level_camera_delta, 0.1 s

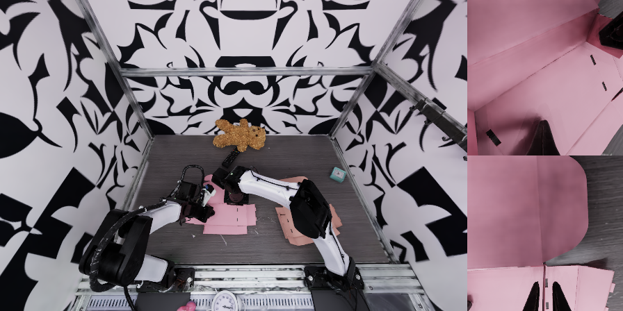R 21 760 336, 7 99 13, 100 -6 -8, 15. L -92 786 293, 57 80 18, 75 -42 -51, 0. Camera 802, 0 78 62, 100 0 0

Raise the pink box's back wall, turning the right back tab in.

R500499500500500500495 L495509501499499505500
